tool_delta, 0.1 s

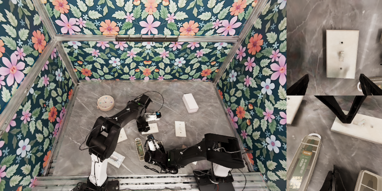R 57 897 305, -34 67 66, 89 -1 46, 5. L 24 855 435, 25 96 10, 18 5 -98, 87. Camera 923, 1 79 61, 100 -2 0

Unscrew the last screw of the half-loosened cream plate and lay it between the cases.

R500500500500500500495 L498511512493499499499
